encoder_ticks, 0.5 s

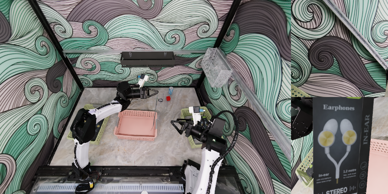R joints -27 42 52 -58 -74 -5, 191 -221 309, 59 78 -19, 51 -55 -67, 77. L joints -34 118 91 42 57 -62, 366 -125 343, -5 -99 14, -65 14 75, 58. Camera -133 -66 883, 65 1 -76, 0 -100 -1
1744,2528,2638,1382,1202,1995,77,1657,3386,3081,2522,2691,1346,58

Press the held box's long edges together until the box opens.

1862,2488,2579,1582,1301,2198,94,1657,3389,3080,2520,2691,1349,51
